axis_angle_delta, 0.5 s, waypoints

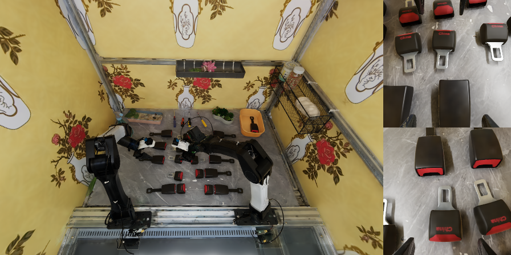R 324 60 80, 12 63 -77, 98 -21 -1, 62. L 331 231 90, -6 -75 -66, -99 11 -4, 64. Camera -137 26 899, 63 -3 -78, -3 -100 1

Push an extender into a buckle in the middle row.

right position: 0.0 1.2 0.4; rotation: 0.93 -0.15 0.35 2.7; gripper: 6.3
left position: -0.5 -0.2 0.1; rotation: -0.26 0.94 -0.21 2.7; gripper: 6.5
